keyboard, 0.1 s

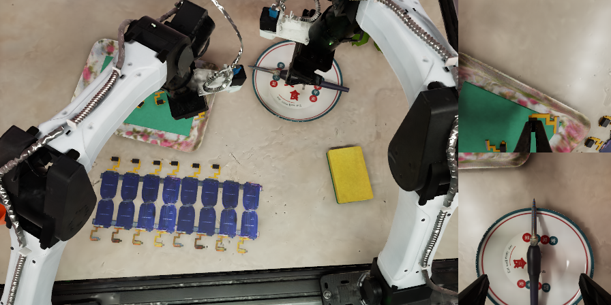R 143 655 378, -33 94 7, 26 2 97, 92. L -59 699 295, 17 99 1, 25 -3 -97, 7. Camera 750, 2 96 27, 100 -2 0

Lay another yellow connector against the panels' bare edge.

L> d7 s12 e1 x7
